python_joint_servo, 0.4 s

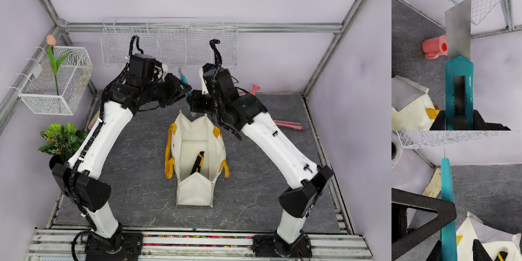R joints 40 105 118 -48 -1 32, 394 24 353, 63 53 -57, 30 -84 -45, 30. L joints -22 102 114 -45 29 -55, 424 48 365, 49 -72 -49, 2 -55 84, 27. Camera -106 6 921, 55 1 -83, 2 -100 0
right.servo_j([0.697, 1.834, 2.060, -0.841, -0.013, 0.566])
right.gripper.move(0.030)
left.servo_j([-0.381, 1.779, 1.986, -0.784, 0.513, -0.961])
left.gripper.move(0.027)

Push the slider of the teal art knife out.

right.servo_j([0.688, 1.836, 2.057, -0.822, 0.007, 0.570])
left.servo_j([-0.380, 1.777, 1.988, -0.788, 0.508, -0.964])
left.gripper.move(0.000)
